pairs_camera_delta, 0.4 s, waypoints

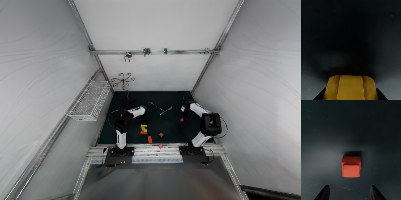R 353 196 910, -1 64 76, 100 2 -1, 55. L -69 278 892, -1 82 57, 100 0 2, 64. Camera 886, 0 -64 -77

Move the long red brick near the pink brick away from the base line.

R: position x=+1 y=+0 z=+0 rotation rx=+0.4 ry=+0.2 rz=-0.1 grip=+1 | L: position x=+1 y=+0 z=+2 grip=+18
